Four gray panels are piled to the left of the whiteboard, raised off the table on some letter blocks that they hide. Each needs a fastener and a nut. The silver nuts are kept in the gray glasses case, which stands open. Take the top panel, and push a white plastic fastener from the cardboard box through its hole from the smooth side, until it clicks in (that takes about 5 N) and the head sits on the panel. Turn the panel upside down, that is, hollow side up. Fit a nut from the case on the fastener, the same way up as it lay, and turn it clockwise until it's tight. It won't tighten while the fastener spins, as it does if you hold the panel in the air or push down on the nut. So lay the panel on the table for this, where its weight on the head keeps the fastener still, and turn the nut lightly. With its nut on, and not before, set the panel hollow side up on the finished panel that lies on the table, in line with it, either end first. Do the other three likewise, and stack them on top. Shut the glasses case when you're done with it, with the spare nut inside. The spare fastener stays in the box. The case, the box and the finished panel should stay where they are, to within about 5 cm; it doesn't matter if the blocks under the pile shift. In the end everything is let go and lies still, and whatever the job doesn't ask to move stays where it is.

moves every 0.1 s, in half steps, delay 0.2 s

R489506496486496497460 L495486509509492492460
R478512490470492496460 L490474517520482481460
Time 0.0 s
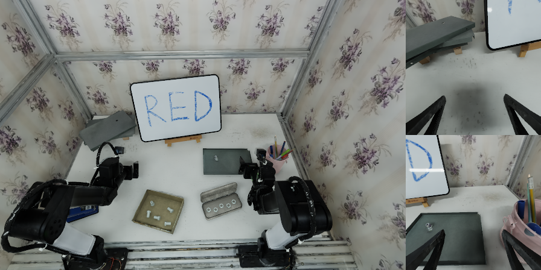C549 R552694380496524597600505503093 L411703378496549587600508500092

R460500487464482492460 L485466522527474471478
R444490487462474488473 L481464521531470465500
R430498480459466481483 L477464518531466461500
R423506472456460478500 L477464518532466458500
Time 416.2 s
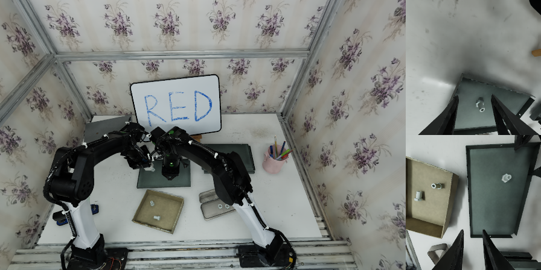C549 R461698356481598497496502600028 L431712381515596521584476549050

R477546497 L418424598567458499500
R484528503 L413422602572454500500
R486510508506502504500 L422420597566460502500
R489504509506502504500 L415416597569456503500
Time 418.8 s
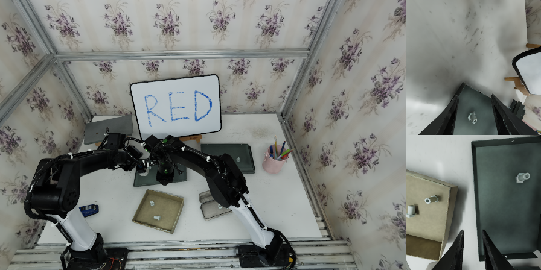C549 R456705354480598499498501600028 L422710386524582552558445560050

L460368574548484501500
L463380577551486502500
L458376590563480504500
L467384581558484503500
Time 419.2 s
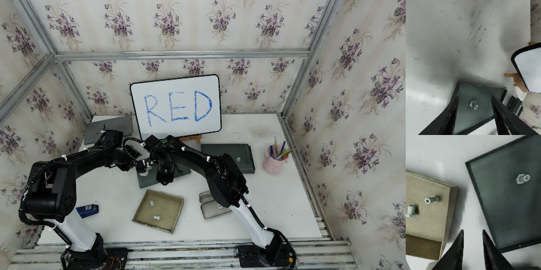C549 R456705354480598499498501600028 L421706384525584549556446563050

L459388583565476500500
L449394583569468499500
L440400582575460496500
L433396587580456494500
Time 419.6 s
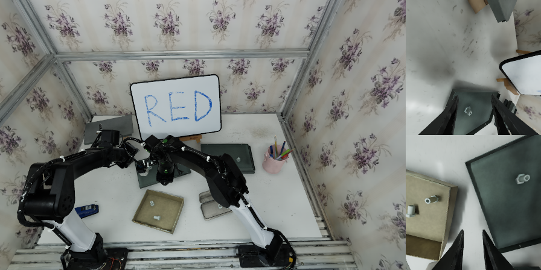C549 R456705354480598499498501600028 L418704388524578558552439560050

L442386584573464497500
L453380579564472501500
L451384578565468500500
L441400571566462498500
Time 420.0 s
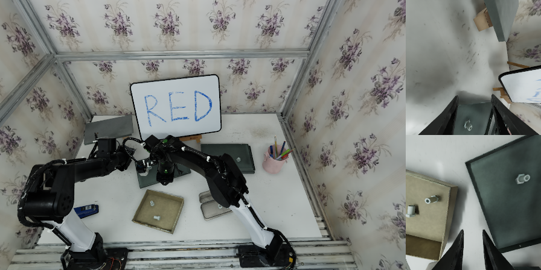C549 R456705354480598499498501600028 L414705391520568571542429556050

L430412565569456494500
L423412564572452491500
L421398564579450490500
L421386564583448491500
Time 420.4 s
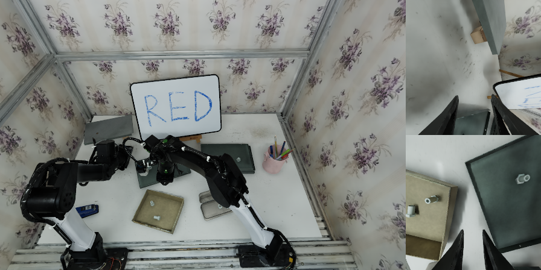C549 R456705354480598499498501600028 L410706394513558580534421551050

L434376559574458494500
L446372551565468498500
L456368545557476502500
L447384538560468498500
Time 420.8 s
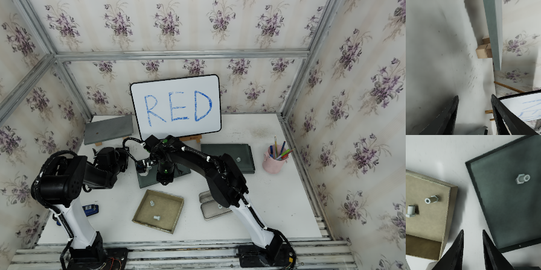C549 R456705354480598499498501600028 L404710397503547588523414545050

L435402532562460493500
L424414526567452489500
L419406524568450486500
L430386525568458491500
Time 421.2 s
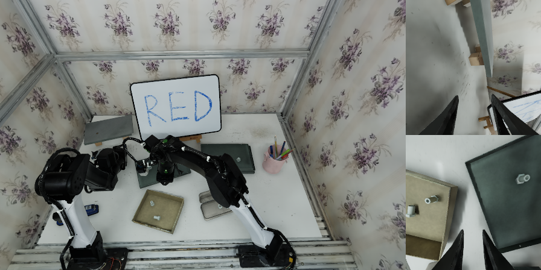C549 R456705354480598499498501600028 L401708399496536593517408536050

L437382527562462493500
L443392524556468493500
L447402525550470494500
L450406526547472493500
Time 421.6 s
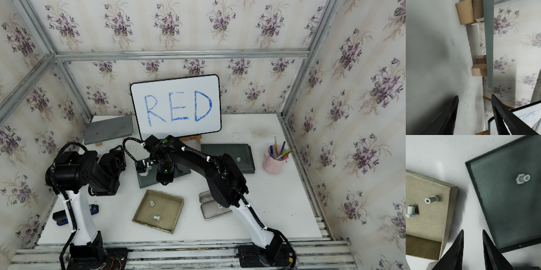C549 R456705354480598499498501600028 L395710400486527595508404528050

L452412525543474494500
L454418524541474495500
L455424522540474496500
L456426519536476498500
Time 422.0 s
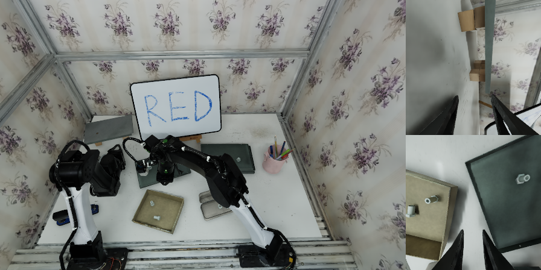C549 R456705354480598499498501600028 L393709401481522596503403523050

L461428515532478499500
L462430512529480501500
L463430511529480501500
L464430513527482502500
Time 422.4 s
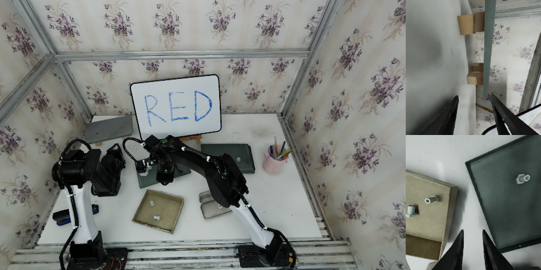C549 R456705354480598499498501600028 L391709402479518596500402519050

L464430513527482502500
L466430512527482502500
L470432511527484502500
L482438508525488502500
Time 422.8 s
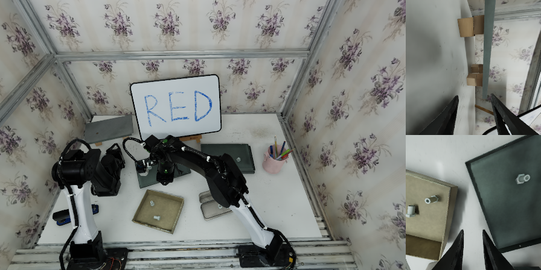C549 R456705354480598499498501600028 L390708403477517596500402518050

L490446507520494502500
L495458504516496502500
L499470503511500500500
L501478502508500499500
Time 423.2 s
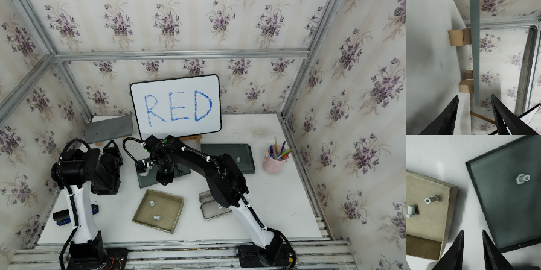C549 R456705354480598499498501600028 L387703404471510595500401511050

L503484503
L503488501
L503492501
L503494501
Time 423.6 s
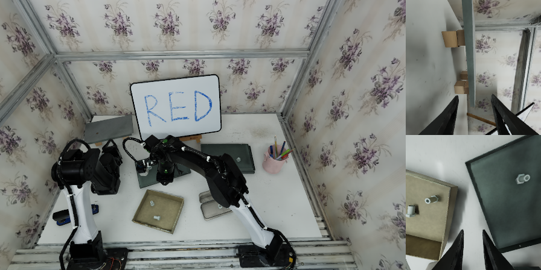C549 R456705354480598499498501600028 L386701404470507595500400507050

hold
hold
L503504501
L503504501
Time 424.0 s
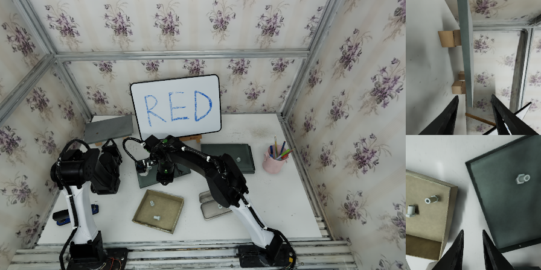C549 R456705354480598499498501600028 L386700404470506595500400506050

L503504501
L503504501
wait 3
R527488502 L507502495491506508484
R554474503 L513502490485512515484
R570462505498500501500 L518500486479516522491
R574454520 L522506480474518526500
R576460524499498503500 L521518478471518528500
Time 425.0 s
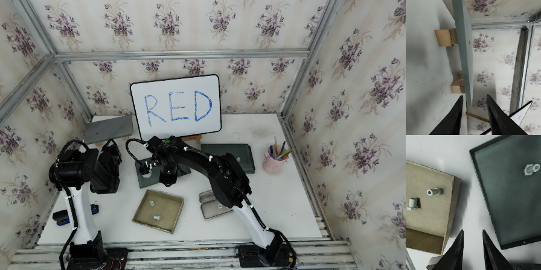C549 R461704353482598498498502600028 L387698404472507596503400508035

R578472519 L520524476469520529500
R580480518497496497500 L520528476467520529500
R581480517497494499500 L520526476467520529500
R580478518 L520526476467520529500
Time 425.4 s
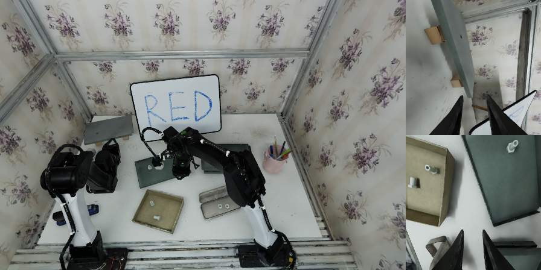C549 R474697357480598499500501600028 L391695402479512597515402516035

R580476518 L520528476467520529500
R580478518 L521532473465520530500
R579480516 L520536472465520530500
R581482515498496501500 L522536469465520530500
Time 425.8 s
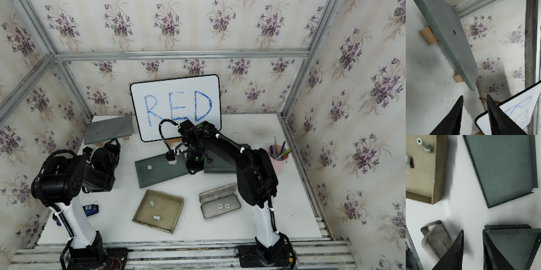C549 R487693362480598499500501600028 L393694400485520597529407524035

R581482515501496502500 L522536469465522530500
R580482514 L524536470464522528500
R551488508 L527534467461524532500
R522496501498494501500 L530530468459526537500
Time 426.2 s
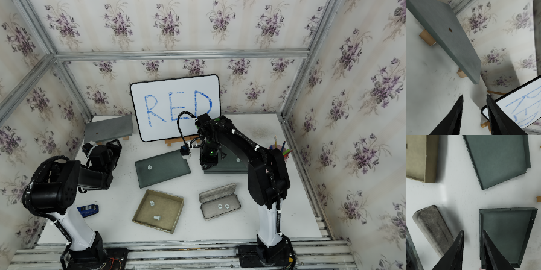C549 R501690366480598500501500600028 L396694398489529595543415531035

R504504494498494501500 L532524469458528540500
R497504493 L533518471458530540500
R497504493 L532522469456530540500
R494500496 L530526463456530540500
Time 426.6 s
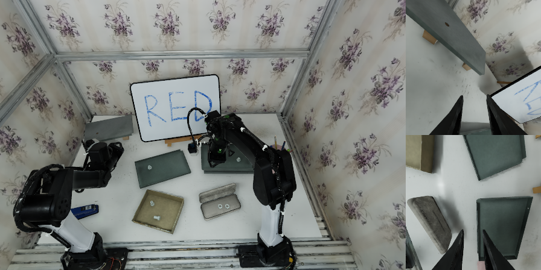C549 R507688367480598501500499600028 L398694394493541591557427537035

R495500498 L529528461455530541500
R497500497 L528526460455530543500
L527522460457530542500
L522522460457530542500
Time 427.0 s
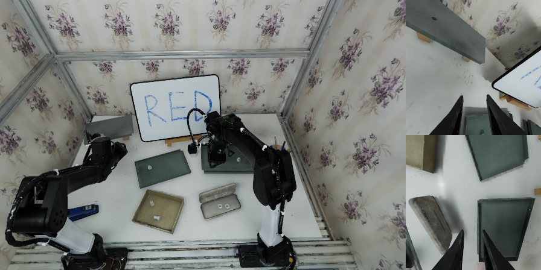C549 R506689367479598500499500600028 L405693391498556583576447538035

L518522462459530541500
L519522463460532539500
L520522465461536536500
L520524465461540532500
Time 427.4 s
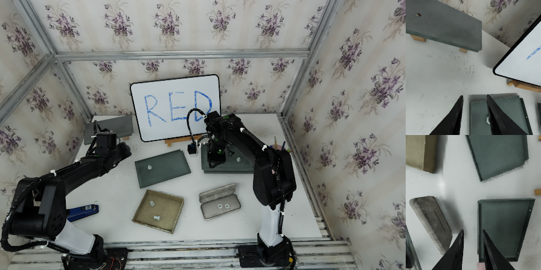C549 R506689366479598500499500600028 L410693388499568573589467532035

L521528467462544529500
L525536467459548526500
L532542469458550524500
L536544467457552523500
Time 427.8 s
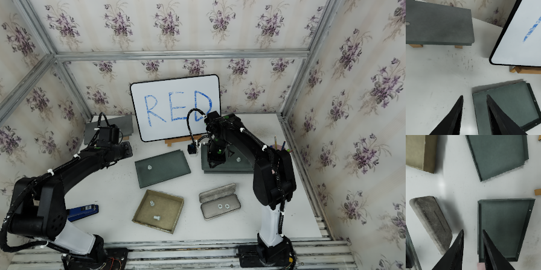C549 R506689366479598500499500600028 L412691386500575566596482521035

L537542465459552522500
L535538465459552520500
L533538466459550520500
L533536464459550520500
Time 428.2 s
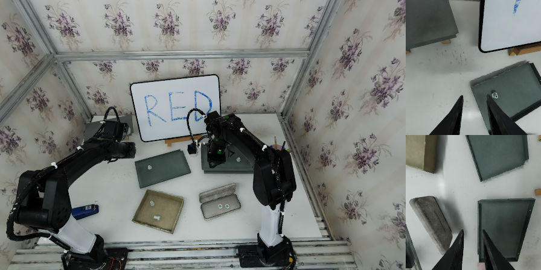C549 R506689366479598500499500600028 L418693384505585552600496497035

L531538461457550521500
L530536459457552521500
L530536459457552521500
L528536458457550521500
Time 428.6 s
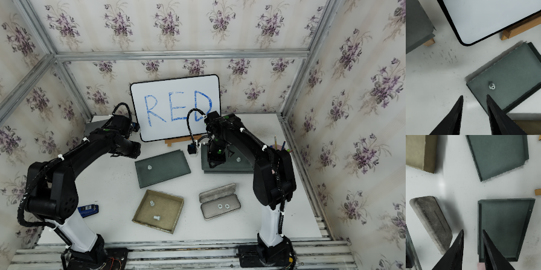C549 R506689366479598500499500600028 L423693383507592539597503474035

L527536456457550521500
L525534457457550521500
L524534455455550522500
L520532455456550523500
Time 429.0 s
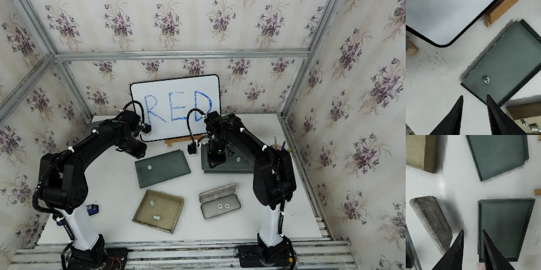C549 R506689366479598500499500600028 L429694382506597525587507451035

L515536454457546523500
L511540454457542523500
L503554462463534520500
L497562468468524516500
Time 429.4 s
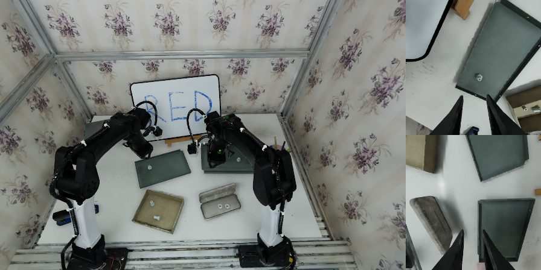C549 R506689366479598500499500600028 L434695380503599511573506432035

L490558472473516514500
L488552477480510509500
L489548481483508507500
L490548482485504506500
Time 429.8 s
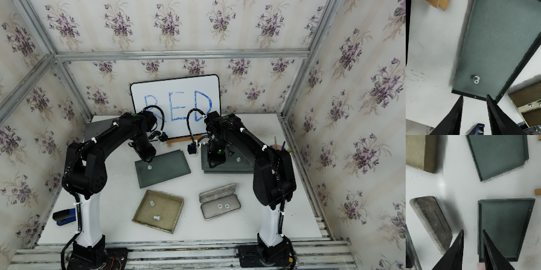C549 R506689366479598500499500600028 L435700379498600503565503424035

L491552480483504507500
L491556480483502507500
L489556481483502507500
L489556481483502505500
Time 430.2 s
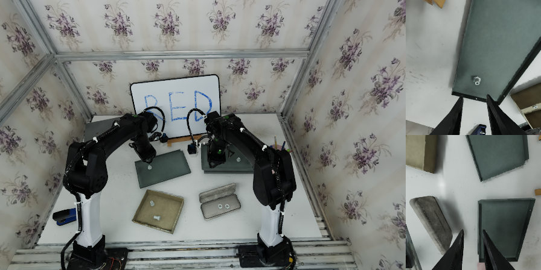C549 R506689366479598500499500600028 L435702379498600503563504423035

L491550480485502504500
L492546477485502504500
L492540475483502507500
L492536475483502507500
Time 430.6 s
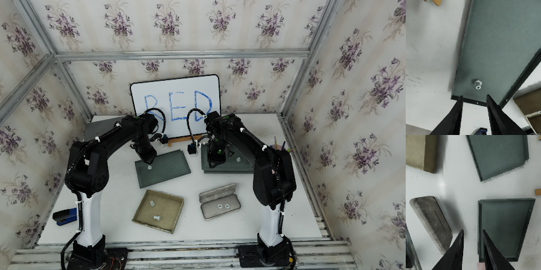C549 R506689366479598500499500600028 L435705380498600503563504422035

L492536475483502507500
L491536478485502504500
L491532480486502504500
L493520483491502504500
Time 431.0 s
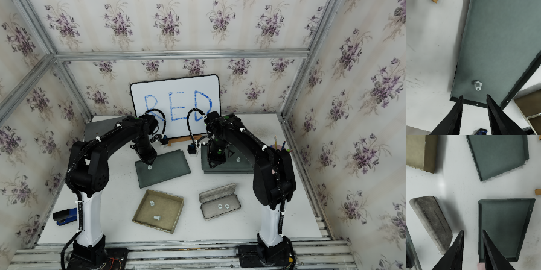C549 R506689366479598500499500600028 L435706379497600501563503422035

L498506490494502502500
L498500494
L498500494
hold
